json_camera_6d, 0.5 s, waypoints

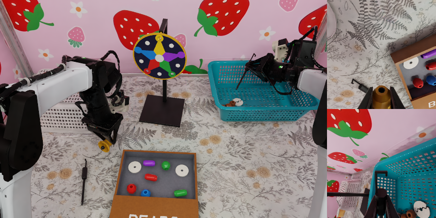R 304 -149 900, -56 -27 78, 63 47 62, 14. L -162 89 771, 11 76 65, 88 23 -41, 25. Camera 714, 0 -69 -73
{"right": {"position": [0.304, -0.149, 0.900], "rotation": [0.535, -0.840, 0.092, 0.631, 0.470, 0.617], "gripper": 0.014}, "left": {"position": [-0.162, 0.089, 0.771], "rotation": [0.460, -0.613, 0.642, 0.881, 0.229, -0.413], "gripper": 0.025}}

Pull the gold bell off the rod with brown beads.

{"right": {"position": [0.259, -0.114, 0.835], "rotation": [0.494, -0.827, 0.269, 0.588, 0.546, 0.597], "gripper": 0.000}, "left": {"position": [-0.193, 0.097, 0.799], "rotation": [0.502, -0.546, 0.671, 0.863, 0.369, -0.345], "gripper": 0.022}}
